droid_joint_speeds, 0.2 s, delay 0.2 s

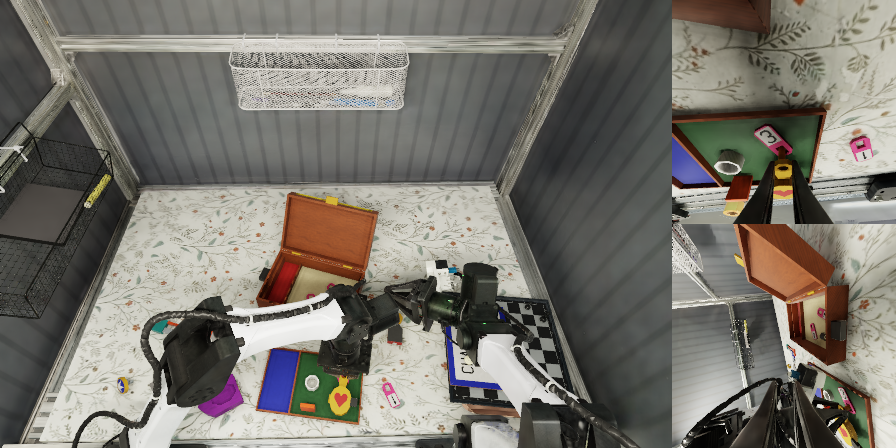R joints -3 66 25 8 -57 66, 282 -170 158, 48 82 -30, -21 -22 -95, 20. L joints -64 125 98 -67 6 -54, 158 -68 40, -12 1 -99, -19 -98 1, 19. Camera -122 -49 882, 63 -1 -77, -2 -100 0

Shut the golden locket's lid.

[0.00, 0.00, 0.00, 0.00, 0.00, 0.00, 0.79, 0.00, 0.00, -0.01, 0.01, 0.00, 0.00, 1.00]
